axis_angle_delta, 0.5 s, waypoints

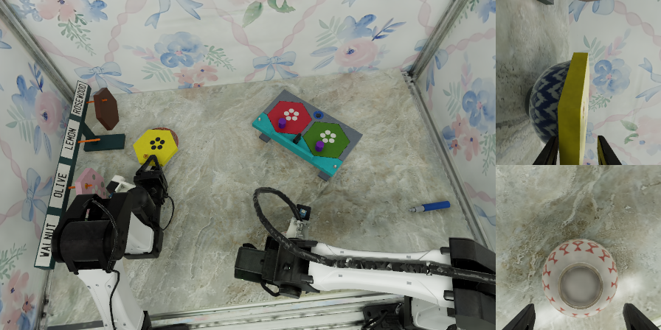R 164 -50 100, 43 -17 -89, -36 -93 1, 74. L 447 289 73, 99 0 -14, 14 1 99, 35. Camera 3 52 853, 47 -2 -88, -9 -100 -2

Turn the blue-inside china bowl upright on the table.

right position: 0.1 0.2 0.0; rotation: 0.82 -0.24 0.53 0.4; gripper: 7.5
left position: 0.1 0.2 -0.5; rotation: 0.48 0.88 0.00 1.1; gripper: 3.4
